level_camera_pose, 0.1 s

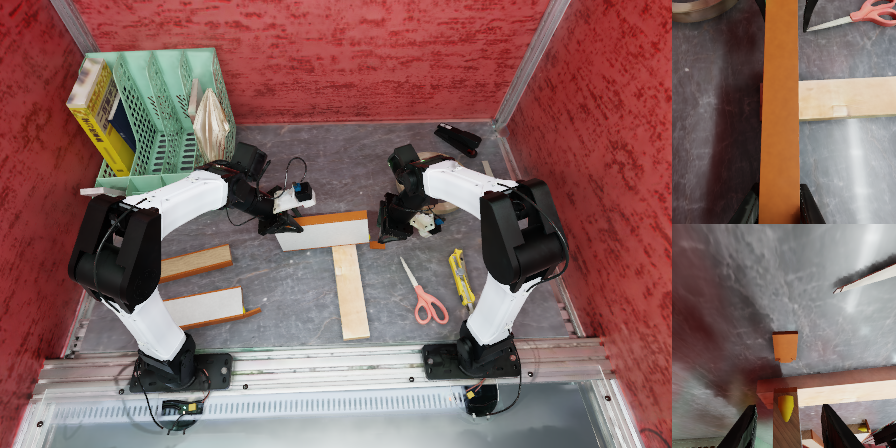R 121 779 468, -35 94 -2, -4 -3 -100, 40. L -81 735 462, 68 73 4, 6 -1 -100, 22. Camera 848, 1 85 53, 100 -1 0
R530695367465594498496497400040 L480684366568573504506499400022

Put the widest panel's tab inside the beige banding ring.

R530697367466594499496497400040 L480684366568573504506499400000
